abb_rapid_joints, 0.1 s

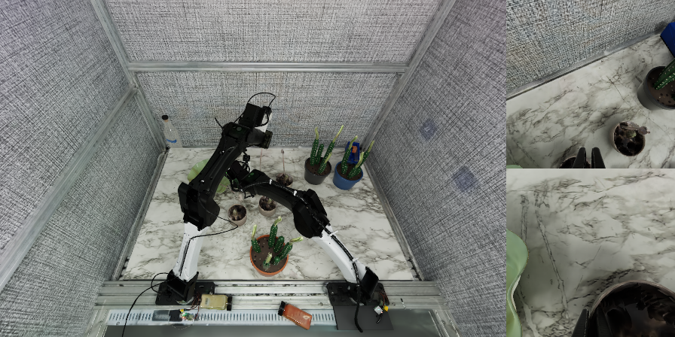R joints 48 150 134 -40 29 42, 477 106 61, 69 3 -73, -3 -100 -7, 6. L joints -29 128 142 -55 2 -2, 515 19 290, 64 -39 -66, -48 -87 5, 6. Camera -134 70 876, 64 0 -77, 0 -100 1
T_ROB_R: MoveAbsJ [48.4,150.2,134.2,-39.9,29.4,42.2], vmax, fine, tool0;
T_ROB_R: g_MoveTo 6.2;
T_ROB_L: MoveAbsJ [-28.9,128.4,142.1,-54.8,1.7,-1.6], vmax, fine, tool0;
T_ROB_L: g_MoveTo 5.8;

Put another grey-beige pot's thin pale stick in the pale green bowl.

T_ROB_R: MoveAbsJ [48.2,150.1,134.1,-39.8,29.4,42.1], vmax, fine, tool0;
T_ROB_R: g_MoveTo 0.0;
T_ROB_L: g_MoveTo 0.0;
